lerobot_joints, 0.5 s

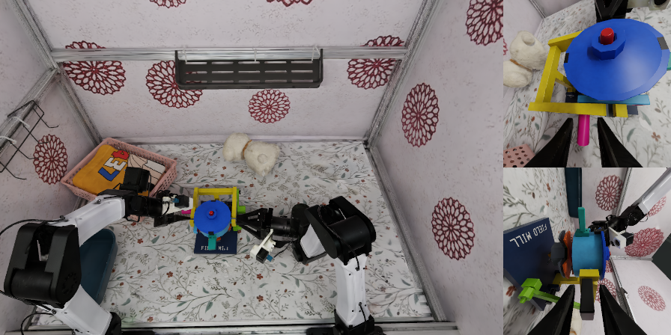R joints 20 119 33 85 -58 -93, 311 -34 119, 19 98 -1, -4 2 100, 33. L joints -7 96 58 -26 43 78, 347 146 118, 24 -72 -65, -95 -3 -32, 33. Camera -136 -55 900, 65 -1 -76, -2 -100 0
{"right_j1.pos": 20.5, "right_j2.pos": 118.8, "right_j3.pos": 33.0, "right_j4.pos": 84.7, "right_j5.pos": -58.3, "right_j6.pos": -93.0, "right_grip.pos": 37, "left_j1.pos": -7.3, "left_j2.pos": 96.1, "left_j3.pos": 58.4, "left_j4.pos": -26.0, "left_j5.pos": 42.8, "left_j6.pos": 78.0, "left_grip.pos": 38}

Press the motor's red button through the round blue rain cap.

{"right_j1.pos": 19.5, "right_j2.pos": 118.8, "right_j3.pos": 32.4, "right_j4.pos": 85.4, "right_j5.pos": -59.6, "right_j6.pos": -92.9, "right_grip.pos": 38, "left_j1.pos": -5.6, "left_j2.pos": 95.0, "left_j3.pos": 59.1, "left_j4.pos": -29.8, "left_j5.pos": 43.2, "left_j6.pos": 80.3, "left_grip.pos": 39}
